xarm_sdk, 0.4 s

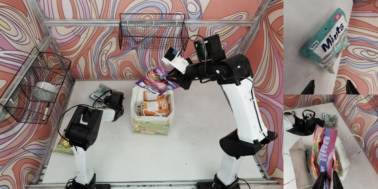R 332 -58 437, 46 63 -63, 87 -46 17, 11. L 497 263 73, 76 43 -49, 44 22 87, 43. Camera -124 60 880, 64 -1 -77, -2 -100 0
right.set_servo_cartesian([332.4, -57.8, 436.7, 164.6, -49.4, 74.0])
right.set_gripper_position(97)
left.set_servo_cartesian([497.1, 263.3, 72.8, 119.3, -1.3, 118.6])
left.set_gripper_position(389)

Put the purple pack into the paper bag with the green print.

right.set_servo_cartesian([326.8, -48.6, 432.6, 161.6, -46.9, 77.3])
right.set_gripper_position(80)
left.set_servo_cartesian([497.3, 263.2, 73.1, 119.2, -1.2, 118.6])
left.set_gripper_position(396)
